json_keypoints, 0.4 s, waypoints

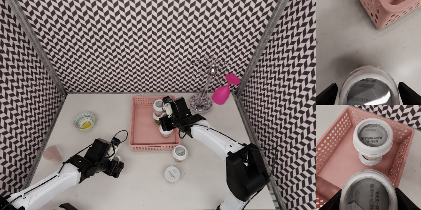R 421 -86 153, 61 32 -73, 47 -88 0, 72. L 241 170 63, 44 -24 -87, -48 -88 0, 89. Camera -104 -26 884, 64 -1 -76, -1 -100 1
{"right": {"points": [347.9, -124.1, 239.9, 399.1, -45.0, 152.5, 442.2, -126.3, 152.6]}, "left": {"points": [188.3, 198.5, 166.9, 214.8, 122.1, 62.9, 266.5, 217.7, 62.6]}}

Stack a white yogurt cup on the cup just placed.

{"right": {"points": [347.7, -124.4, 238.9, 399.2, -46.4, 151.2, 441.4, -126.4, 151.4]}, "left": {"points": [188.4, 198.6, 166.9, 214.6, 121.9, 62.9, 266.7, 218.0, 62.6]}}
